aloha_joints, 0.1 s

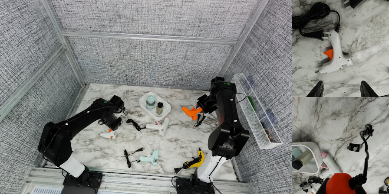R joints -11 107 111 -83 -12 43, 378 -342 219, 20 17 -97, -77 -58 -26, 28. L joints -26 93 73 -65 -6 6, 281 186 124, 12 5 -99, -52 -85 -11, 53. Camera -111 -30 879, 65 2 -76, 6 -100 2
[-0.450, 1.626, 1.279, -1.139, -0.097, 0.105, 0.59, -0.188, 1.873, 1.931, -1.455, -0.210, 0.750, 0.31]

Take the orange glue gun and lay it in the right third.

[-0.397, 1.722, 1.318, -1.126, -0.031, 0.112, 0.60, -0.283, 1.960, 1.947, -1.467, -0.172, 0.858, 0.00]
